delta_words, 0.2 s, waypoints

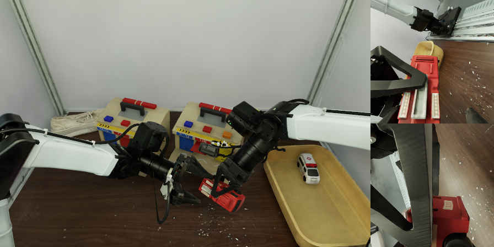R 87 506 364, -60 73 -33, 39 63 68, 48. L 44 510 371, 90 31 -30, -41 83 -38, 68. Camera 669, 0 63 78, 100 0 0

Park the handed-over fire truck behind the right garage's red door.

R right 0 tipaway 0 close 44 L right 8 up 9 away 3 tipaway 1 tipright 1 close 1
